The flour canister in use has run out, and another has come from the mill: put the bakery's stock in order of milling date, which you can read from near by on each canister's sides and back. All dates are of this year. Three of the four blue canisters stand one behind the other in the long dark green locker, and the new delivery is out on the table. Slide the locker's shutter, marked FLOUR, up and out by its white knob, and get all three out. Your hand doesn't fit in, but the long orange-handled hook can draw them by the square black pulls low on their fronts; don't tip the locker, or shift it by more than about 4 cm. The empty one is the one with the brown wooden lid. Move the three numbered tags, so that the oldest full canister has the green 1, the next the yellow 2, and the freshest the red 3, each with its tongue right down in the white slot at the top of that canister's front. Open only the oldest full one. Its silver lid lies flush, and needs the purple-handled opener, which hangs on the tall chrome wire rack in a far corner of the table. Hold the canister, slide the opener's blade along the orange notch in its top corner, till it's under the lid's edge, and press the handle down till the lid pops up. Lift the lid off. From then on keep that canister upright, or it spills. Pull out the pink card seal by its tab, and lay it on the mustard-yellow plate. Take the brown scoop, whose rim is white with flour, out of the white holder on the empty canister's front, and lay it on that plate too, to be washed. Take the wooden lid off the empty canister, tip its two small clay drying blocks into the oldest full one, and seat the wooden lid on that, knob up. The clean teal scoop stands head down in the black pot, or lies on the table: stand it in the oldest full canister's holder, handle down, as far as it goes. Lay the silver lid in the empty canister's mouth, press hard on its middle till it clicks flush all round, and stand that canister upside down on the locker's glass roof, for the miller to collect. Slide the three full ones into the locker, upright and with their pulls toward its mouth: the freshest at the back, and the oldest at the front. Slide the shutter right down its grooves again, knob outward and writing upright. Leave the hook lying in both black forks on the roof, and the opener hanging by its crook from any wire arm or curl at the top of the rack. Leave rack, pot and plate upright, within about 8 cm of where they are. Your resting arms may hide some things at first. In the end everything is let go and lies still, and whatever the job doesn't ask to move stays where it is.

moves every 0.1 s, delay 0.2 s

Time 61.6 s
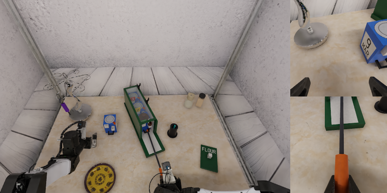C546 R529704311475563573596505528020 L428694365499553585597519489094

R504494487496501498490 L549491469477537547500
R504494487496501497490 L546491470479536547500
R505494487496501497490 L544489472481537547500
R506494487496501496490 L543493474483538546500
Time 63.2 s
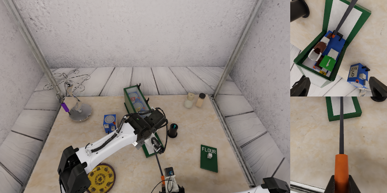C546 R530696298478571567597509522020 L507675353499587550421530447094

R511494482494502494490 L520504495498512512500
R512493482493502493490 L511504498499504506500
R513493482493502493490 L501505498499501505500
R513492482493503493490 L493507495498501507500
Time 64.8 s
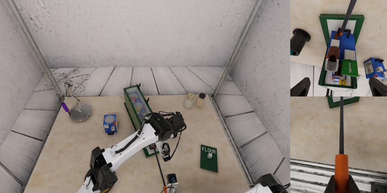C546 R530688287483579559598510516020 L516677351492588547407511464094

R519471500500499489490 L501497501
R515474499500498492490 L501498501
R509478498499498495490
R508487498499498495490
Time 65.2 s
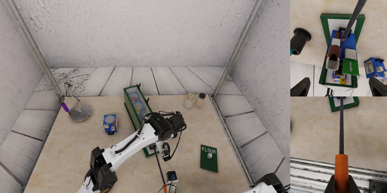C546 R530680287483579558598510516020 L516676351493588547407512464094

R508492499499498495490
R510496499499498494490
R510497499500498494490
R510497499500498494490
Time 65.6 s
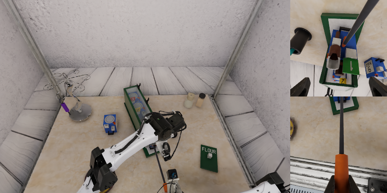C546 R529678287481579558598511516020 L516676351493588547407512464094

R510497499500498494490
R509497499499498495490
R506498499499499496490
R505499499
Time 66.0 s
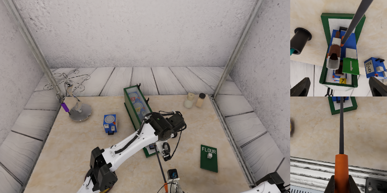C546 R530677287483580558598508517020 L516676351493588547407512464094

R504500499
R503501500
R502501500
hold
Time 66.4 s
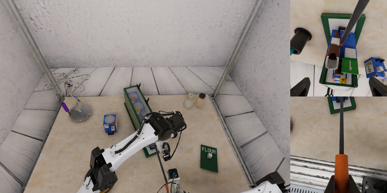C546 R532677287485580558598506518020 L516676351493588547407512464094

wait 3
R499504504502500501490
R497507508504499502490
R494512516507496503490
R489516524511493505490
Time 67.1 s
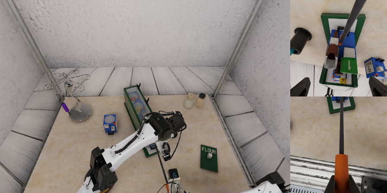C546 R532677287485580558598505518020 L516676351493588547407512464094

R486516531515492507490
R482515534517491508490
R479513536519490509490
R478511537519490509490
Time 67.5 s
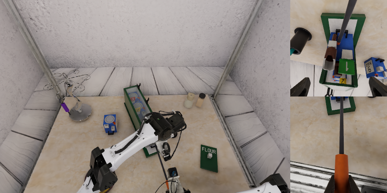C546 R533685293483577562597504522020 L516676351493588547407512464094

R476506534519490510490
R473501532519490511490
R483502524514495508490
R495503518510499505490
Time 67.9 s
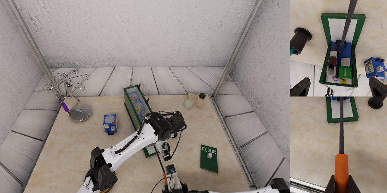C546 R532693302476569568595503530020 L516676351493588547407512464094

R497499512507501505490
R497496509506501505490
R494494508506501505490
R493493507506501505490
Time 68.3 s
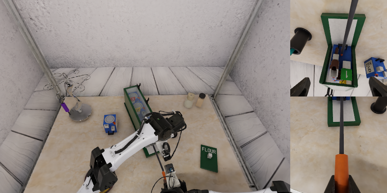C546 R532696305475567570595502532020 L516676351493588547407512464094

R493493507506501505490
R494493507506501505490
R494493507506501505490
R494494506505501504490
